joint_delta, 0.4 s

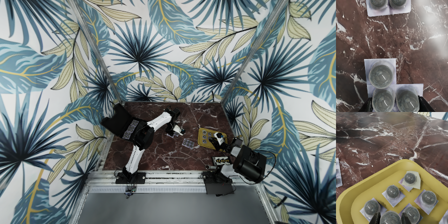R joints -36 81 19 2 -61 -58, 267 -320 63, 71 55 -44, 63 -78 2, 23. L joints -39 127 109 -70 11 79, 322 4 75, -12 -17 -98, -88 48 2, 50. Camera -103 63 900, 62 -2 -78, -1 -100 2

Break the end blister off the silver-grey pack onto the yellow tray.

R472585495525475448496 L503529556451525610497
